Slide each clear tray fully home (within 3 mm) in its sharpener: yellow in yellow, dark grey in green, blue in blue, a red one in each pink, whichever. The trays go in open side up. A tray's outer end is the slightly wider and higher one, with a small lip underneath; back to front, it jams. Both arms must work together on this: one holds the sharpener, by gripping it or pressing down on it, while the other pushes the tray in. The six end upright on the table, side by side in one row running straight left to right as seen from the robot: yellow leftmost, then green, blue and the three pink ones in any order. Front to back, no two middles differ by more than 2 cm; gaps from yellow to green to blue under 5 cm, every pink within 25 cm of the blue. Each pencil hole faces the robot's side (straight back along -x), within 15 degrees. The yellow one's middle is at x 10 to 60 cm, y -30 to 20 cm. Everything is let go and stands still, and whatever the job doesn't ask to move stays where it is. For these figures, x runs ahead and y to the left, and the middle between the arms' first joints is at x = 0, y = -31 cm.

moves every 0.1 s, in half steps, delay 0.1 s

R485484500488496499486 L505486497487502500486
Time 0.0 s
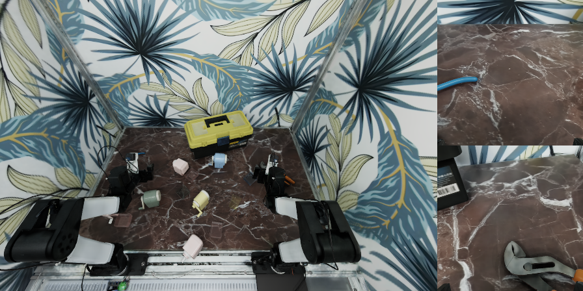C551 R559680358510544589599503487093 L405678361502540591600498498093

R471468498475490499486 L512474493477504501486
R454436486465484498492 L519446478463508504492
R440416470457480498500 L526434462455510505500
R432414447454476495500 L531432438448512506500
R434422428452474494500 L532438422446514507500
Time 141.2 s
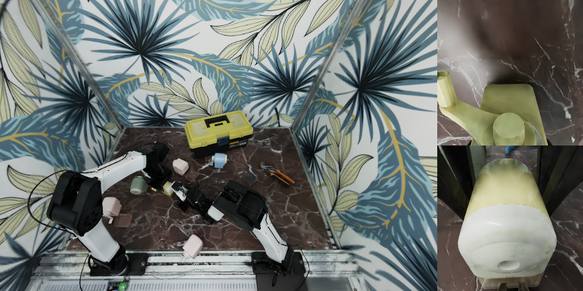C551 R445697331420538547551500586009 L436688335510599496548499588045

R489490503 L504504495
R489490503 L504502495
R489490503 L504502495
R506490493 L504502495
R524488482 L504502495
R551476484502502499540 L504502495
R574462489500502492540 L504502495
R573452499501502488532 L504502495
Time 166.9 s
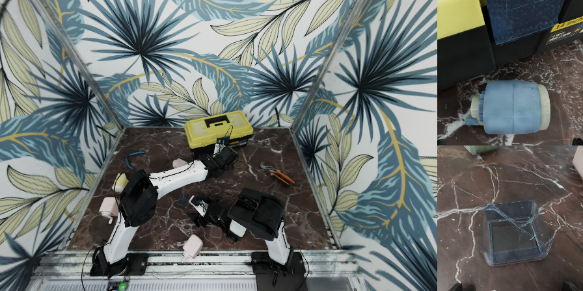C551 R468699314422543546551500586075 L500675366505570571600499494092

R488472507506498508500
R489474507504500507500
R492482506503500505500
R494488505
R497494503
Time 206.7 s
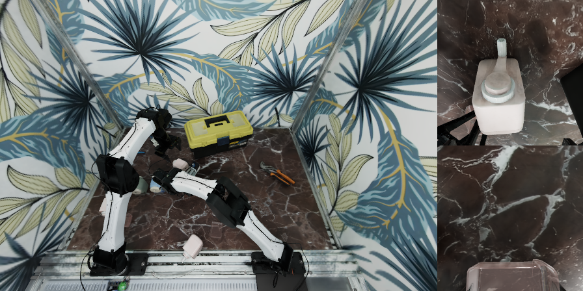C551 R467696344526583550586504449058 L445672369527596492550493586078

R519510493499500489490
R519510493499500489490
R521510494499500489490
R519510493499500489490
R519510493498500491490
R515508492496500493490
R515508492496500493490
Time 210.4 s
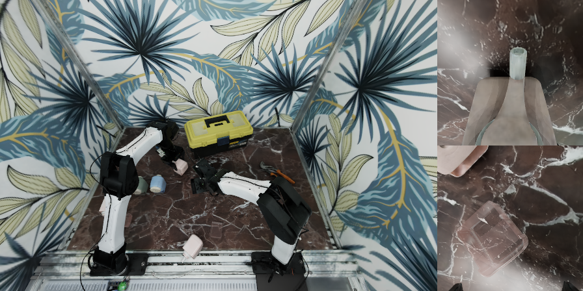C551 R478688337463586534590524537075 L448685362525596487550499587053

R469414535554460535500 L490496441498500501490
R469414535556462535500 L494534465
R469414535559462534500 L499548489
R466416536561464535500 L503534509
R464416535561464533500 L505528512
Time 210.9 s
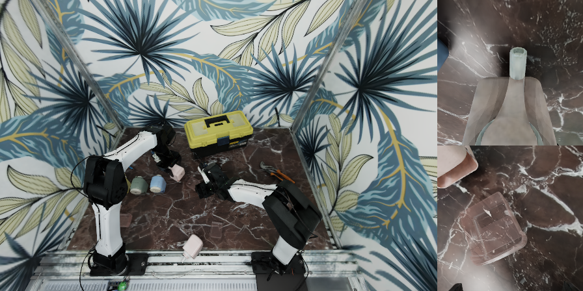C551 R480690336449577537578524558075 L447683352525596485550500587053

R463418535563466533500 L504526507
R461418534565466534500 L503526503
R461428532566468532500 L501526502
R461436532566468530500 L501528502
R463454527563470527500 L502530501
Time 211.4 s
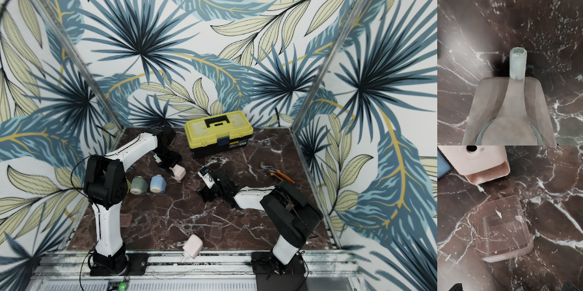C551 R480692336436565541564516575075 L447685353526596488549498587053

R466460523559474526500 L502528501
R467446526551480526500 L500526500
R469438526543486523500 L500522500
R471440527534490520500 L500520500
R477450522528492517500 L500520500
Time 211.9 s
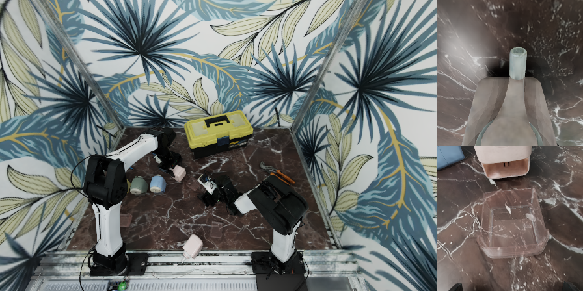C551 R479698335428555543554505584075 L447687353526596488549497587053

R480458519523494515500 L500520500
R482458518521494514500 L501520498
R483460516519494514500 L501516498
R483466514517494511500 L500508500
R486472512516494511500 L500506500
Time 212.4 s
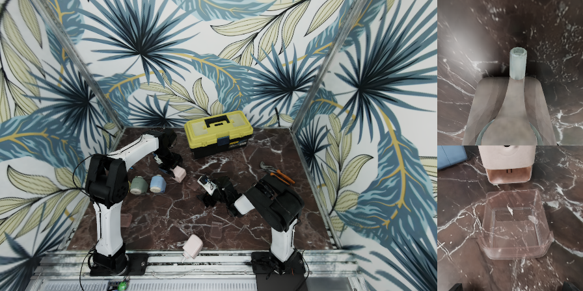C551 R478699335427553543553503585075 L447688353525596487549499587053

R486472512514496510500 L500506500
R488470511512496510500 L500504500
R488470511512496510500 L500504500
R488470511510496509500 L500504500
R489470509510496509500 L500504500
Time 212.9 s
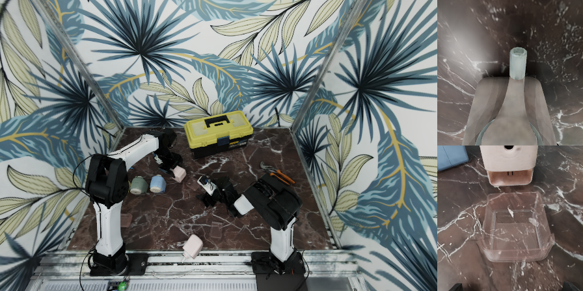C551 R478699335426552544552502585075 L447688353525596487549499587053

R489470509510498507500 L500504500
R489470509510498507500 L500504500
R490472512510498507500 L500504500
R490472512510498507500 L500504500
R491474510508498507500 L500504500
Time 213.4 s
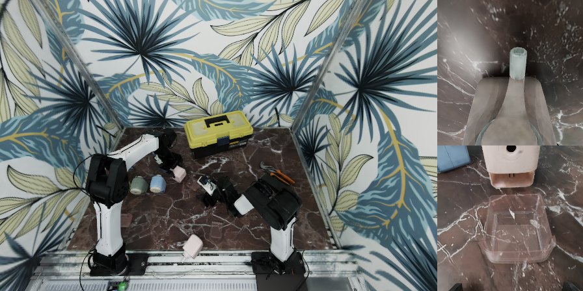C551 R477698335425551543551502586075 L447688353525596487549499587053

R493478508507500504500 L500504500
R495484509505500504500 L500504500
R496486507 L500504500
R498486508 L500504500
R498490506 L500504500
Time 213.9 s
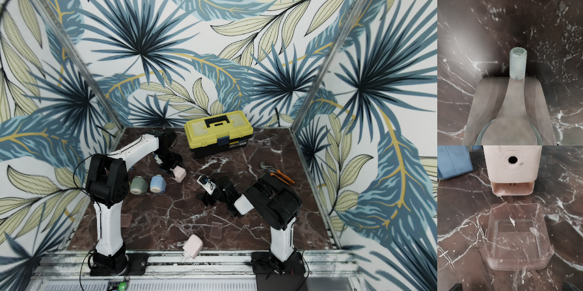C551 R477697336424548544550500586075 L447688353525596487549499587053

R498490506 L500504500
R497492503 L500504500
R498494501 L500504500
L500504500
L500504500
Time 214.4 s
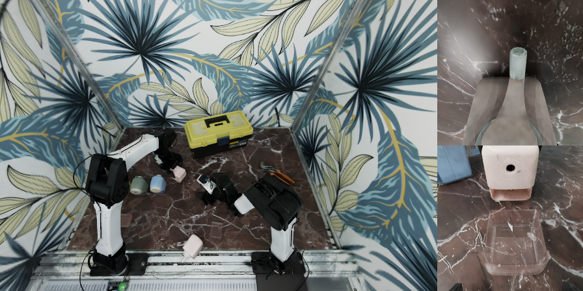C551 R476695337424547545550500586075 L447688353525596487549499587053

L500504500
L500504500
R494506507 L500504500
R488510513 L500504500
R483516516 L500504500
R484528512497498497500 L500504500
R491540503493498494500 L500504500
R494540500493498494500 L500504500
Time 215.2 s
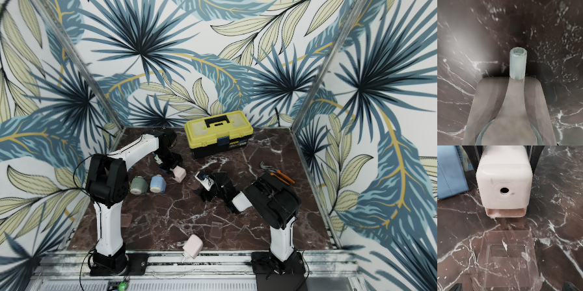C551 R473693340423544546550499586075 L447688353525596487549499587053

R497534497493498496500 L500504500
R500534494493498496500 L500504500
R503534490493498494500 L500504500
R503532490493498494500 L500504500
R502530492493500494500 L500504500
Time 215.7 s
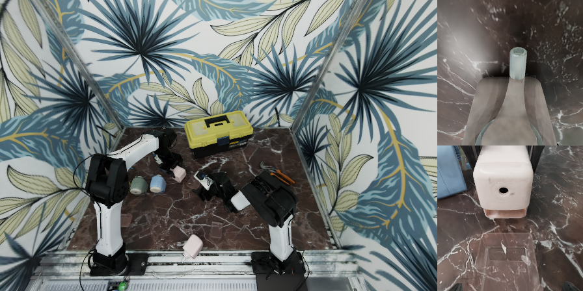C551 R472694341422544545550499587075 L447688353525596487549499587053

R502532492493500494500 L500504500
R502528492493500496460 L500504500
R503520497495500496460 L500504500
R502508499498500499460 L500504500
R501506498498500499460 L500504500
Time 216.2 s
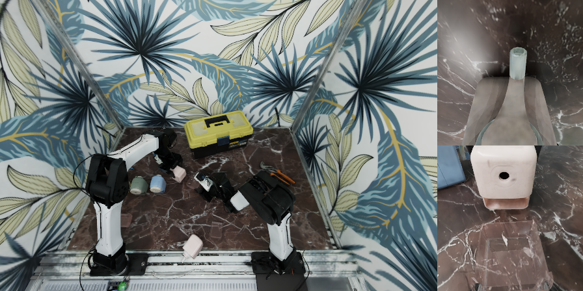C551 R473697340423546544550500587048 L447688353525596487549499587053

R501506498498500499460 L500504500
R501506498498500499460 L500504500
R496506499 L500504500
R490504499498504499490 L500504500
R492504500 L500504500
R488504499 L500504500
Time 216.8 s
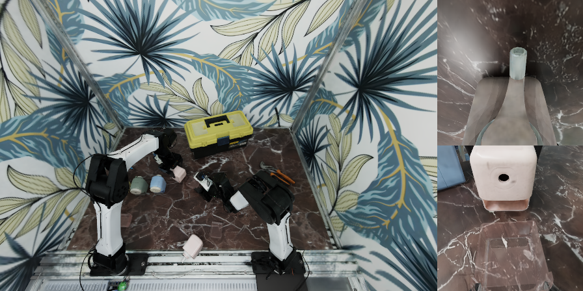C551 R472697341423546544550500587048 L447688353525596487549499587053

R485504500499506498490 L500504500
R486504498499506498490 L500504500
R492504498499506498490 L500504500
R498504499 L500504500
R500504500 L500504500
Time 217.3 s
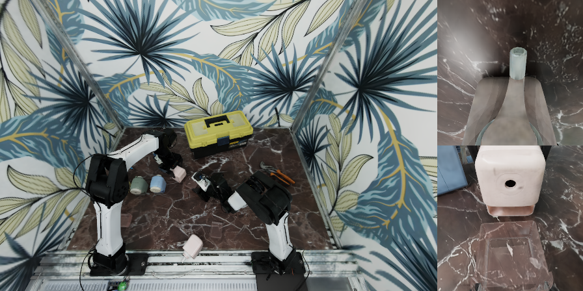C551 R470697341423546545550500586048 L447688353525596487549499587053

R500504500 L500504500
R500504500 L500504500
R500504500 L500504500
R502504499 L500504500
R502504499 L500504500
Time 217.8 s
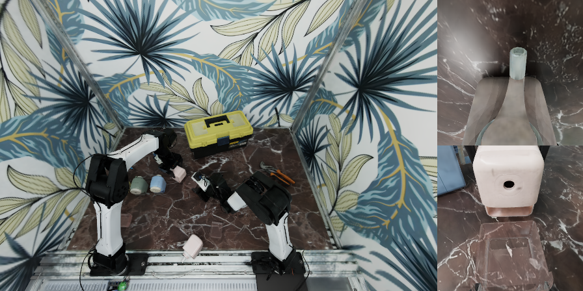C551 R470697341424546546552500586048 L447688353525596487549499587053

R502504499 L500504500
R502504499 L500504500
R502504499 L500504500
R502504499 L500504500
R502504499 L500504500
R502504499 L500504500
R502504499 L500504500
R502504499 L500504500
R502504499 L500504500
R502504499 L500504500
R502504499 L500504500
R502504499 L500504500
L500504500
R502504499 L500504500
hold
L500504500
hold
R494504500498504499490 L500504500
R487504502498510499490 L500504500
R487506502498510499490 L500504500
R484504506498506499490 L500504500
R485506510 L500504500
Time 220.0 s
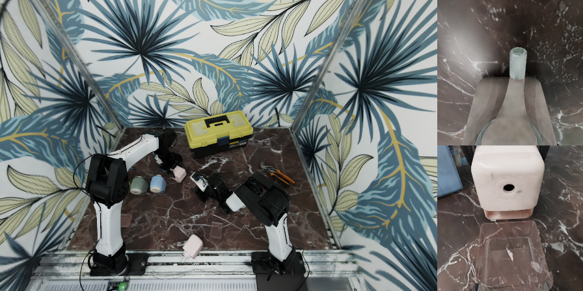C551 R468697341426547549555499584048 L447688353525596487549499587053

R481506513 L500504500
R480506511 L500504500
R484502506499500502490 L500504500
R487500502 L500504500
R492494500501500504490 L500504500
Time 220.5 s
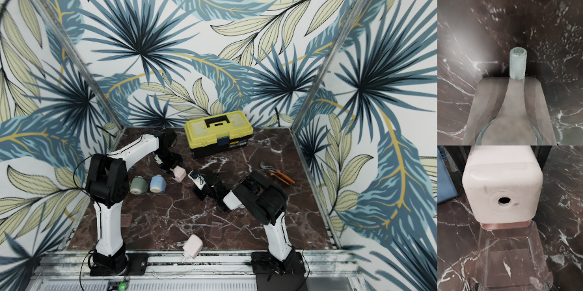C551 R466697343427547550556500583048 L447688353525596487549499587053

R492488500502500507490 L500504500
R492488500502500507490 L500504500
R492488500502500507490 L500504500
R492490500502498507490 L500504500
R492488500503498505490 L500504500
R487486500504498507490 L500504500
R482484503504498507490 L500504500
R479484506504498507490 L500504500
R474484511504498507490 L500504500
R469486514504498507490 L500504500
R469490514502498507490 L500504500
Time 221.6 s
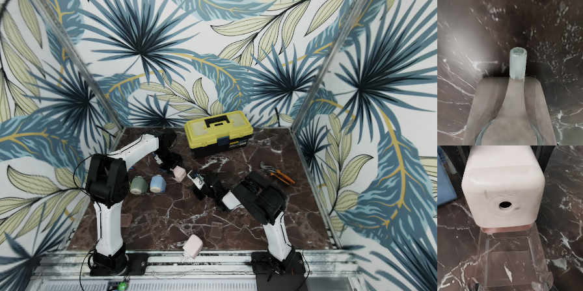C551 R464697344427546550556500583048 L447688353525596487549499587053

R469494514503498505490 L500504500
R469498514 L500504500
R469498514 L501506498
R469498514 L506506493
R467498511 L511506491495502496490
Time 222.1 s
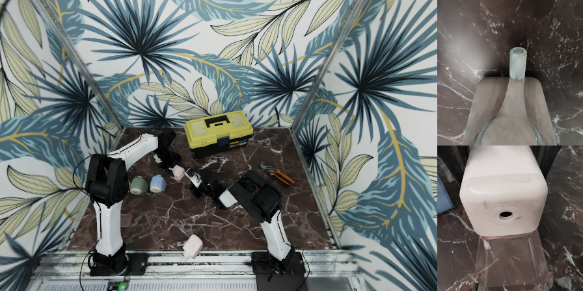C551 R461697346426545550556500583048 L445688355523597489549499587053

R470498510 L512506487495502494490
R468498509 L515506484493502494490
R466498511 L520506481492502491490
R466498509 L521508479492504491490
R466498509 L525508478490504491490
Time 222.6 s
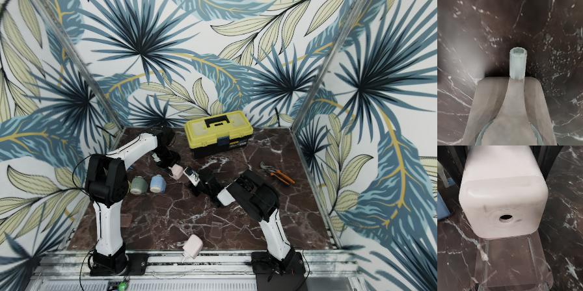C551 R459697348426545550556500583048 L443688357521597491548498588053

R464500508 L528508475491504489490
R464498510 L529508473489504488490
R462498510 L531508472489504488490
R460498509 L534508468488504486490
R458498508 L537508467488504486490
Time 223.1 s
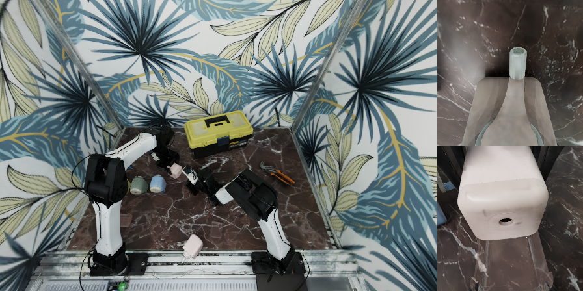C551 R457697350427546550556500583048 L442688358518598493548497588053

R500500500500500500490 L537508465486504485490
R500500500 L542510463484506483490
L542510463484506483490
L542510463484506483490
R514500488 L542508463484504483490
R523500480 L542508463484504483490
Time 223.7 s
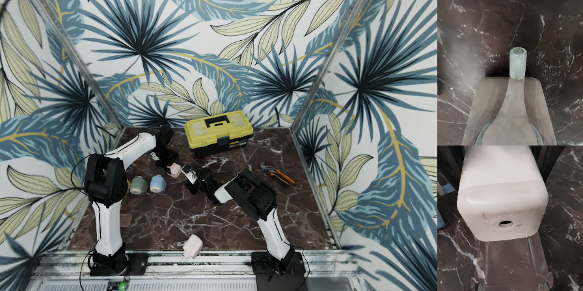C551 R456697350427546550557500582048 L441688358517598494548497588053

R531500474501498502490 L542508463484504483490
R531500474 L537508465486504485490
R525498478 L527508471487502488490
R522498482 L522508475488502490490
R522498483 L517506478490502493490
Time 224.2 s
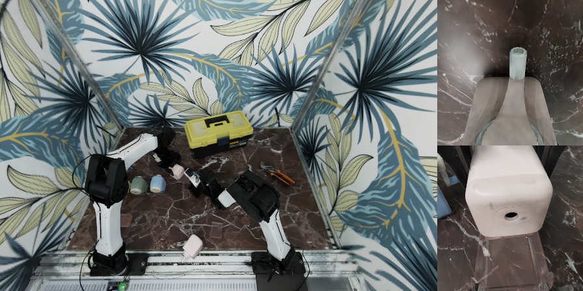C551 R460697347426544551557500582048 L445688356523597490549497587053

R522498483 L510506480493502496490
R519498487500496500490 L505506485494502498490
R514494489 L501506488
R509490492 L499504489
R506492493 L498504491
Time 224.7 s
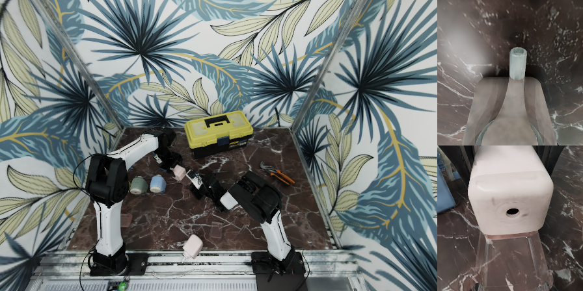C551 R463697345426544551557500582048 L447688355527596488549497587053

R506492493 L496504493
R506492495 L496504493
R506492495 L496504493
R506492495 L496504493
R504492495 L493504494
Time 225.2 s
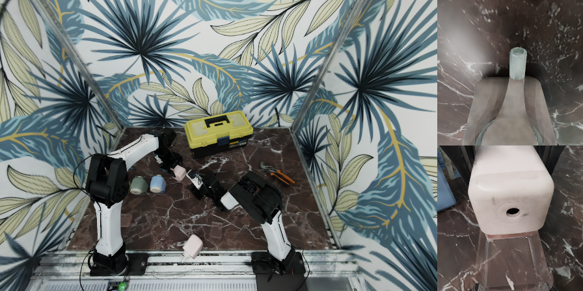C551 R463697344426545551557500582048 L448688354527596487549498587053

R501492498 L491504495
R498492499 L490504497
R498492501 L490504497
R498492501 L490504497
R498492501 L488504499
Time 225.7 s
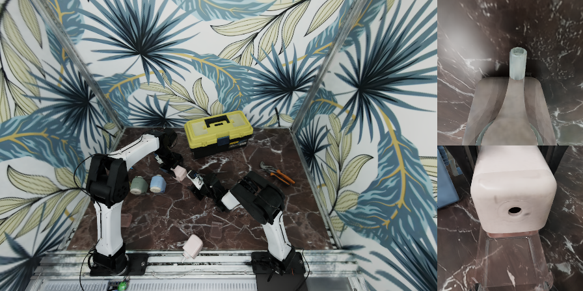C551 R464697344426545549556500583047 L448688354527595487550498587053

R498492501 L488504499
R497492503 L488504499
R497492503 L488504499
R497492503 L488504499
R497492503 L488504499
R497492503 L488504499
R497492503 L488504499
R497492503 L488504499
R497492503 L488504499
R497492503 L488504499
R497492503 L488504499
R497494503 L488504499
R497494503 L488504499
R497494503 L488504499
R503492505 L488504499
R508490507 L488504499
R509490505 L488504499
R507492504 L488504499
R504498501 L488504499
R502498501 L488504499
R502498499 L488504499
R502498501 L488504499
R502498499 L488504499
L488504499
L488504499
